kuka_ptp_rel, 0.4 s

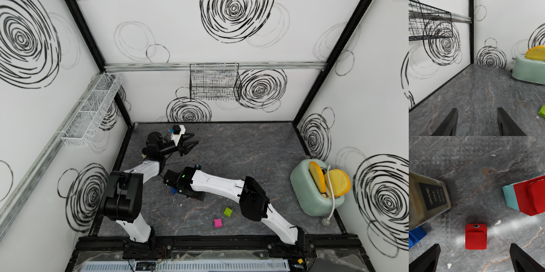R joints 67 138 123 -74 17 84, 229 115 54, 27 -9 -96, -30 -95 0, 84. L joints -7 97 51 46 59 -1, 406 110 245, 40 -91 -1, -91 -40 2, 49. Camera -125 65 894, 65 0 -76, -1 -100 0

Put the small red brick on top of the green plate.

R: PTP_REL {A1 0.00, A2 0.04, A3 0.00, A4 0.00, A5 -0.06, A6 0.02}
R: GRIP(84.4)
L: GRIP(49.1)
